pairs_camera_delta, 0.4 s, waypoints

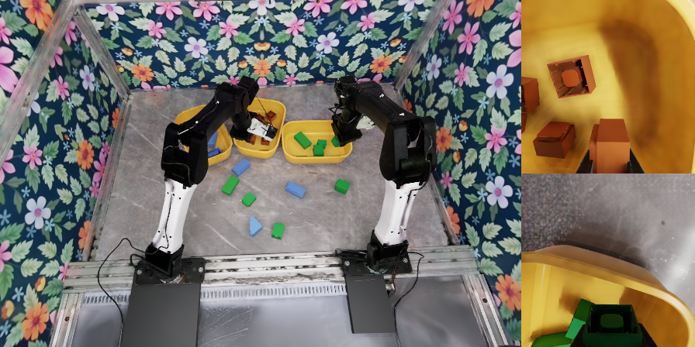R 280 -118 987, 4 40 91, 29 87 -40, 31. L -42 -131 1013, 17 38 91, -35 89 -30, 20. Camera 896, -1 -48 -88

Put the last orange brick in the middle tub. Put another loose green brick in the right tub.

R: position x=-4 y=+8 z=+25 rotation rx=-2.1 ry=+2.8 rz=+12.5 grip=-31 | L: position x=-3 y=-15 z=+6 rotation rx=+7.1 ry=-3.8 rz=-7.2 grip=-20
